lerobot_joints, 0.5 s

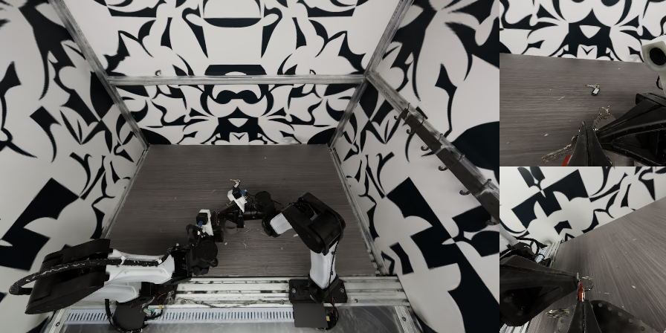R joints 37 112 37 66 -54 18, 248 49 117, -2 100 -9, 91 -2 -42, 2. L joints -70 83 21 41 -65 -25, 235 78 134, 98 -9 -17, -8 -99 9, 2. Camera -54 -53 802, 63 -1 -78, -1 -100 1
{"right_j1.pos": 37.3, "right_j2.pos": 111.7, "right_j3.pos": 36.9, "right_j4.pos": 65.9, "right_j5.pos": -54.0, "right_j6.pos": 18.1, "right_grip.pos": 2, "left_j1.pos": -70.2, "left_j2.pos": 82.9, "left_j3.pos": 21.1, "left_j4.pos": 40.7, "left_j5.pos": -65.4, "left_j6.pos": -25.4, "left_grip.pos": 2}

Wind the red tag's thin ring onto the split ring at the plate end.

{"right_j1.pos": 37.4, "right_j2.pos": 111.5, "right_j3.pos": 37.5, "right_j4.pos": 64.8, "right_j5.pos": -54.1, "right_j6.pos": 17.8, "right_grip.pos": 0, "left_j1.pos": -70.7, "left_j2.pos": 82.8, "left_j3.pos": 21.4, "left_j4.pos": 40.1, "left_j5.pos": -65.8, "left_j6.pos": -25.8, "left_grip.pos": 0}
